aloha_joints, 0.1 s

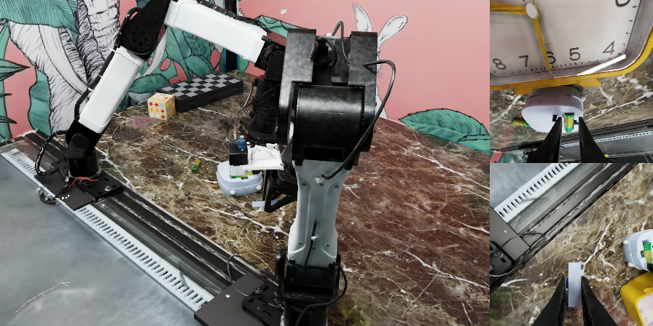R joints 34 75 48 -63 -26 -105, 123 -130 88, -25 36 -90, 67 74 11, 20. L joints -49 125 102 -77 4 -23, 233 7 60, -17 8 -98, -45 -89 0, 22. Camera -406 -567 579, 62 59 -51, 69 -73 0
[-0.852, 2.175, 1.777, -1.347, 0.069, -0.406, 0.23, 0.600, 1.311, 0.838, -1.098, -0.448, -1.838, 0.21]

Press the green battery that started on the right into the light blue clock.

[-0.894, 1.966, 1.528, -1.170, 0.000, -0.456, 0.22, 0.600, 1.311, 0.838, -1.098, -0.448, -1.838, 0.19]
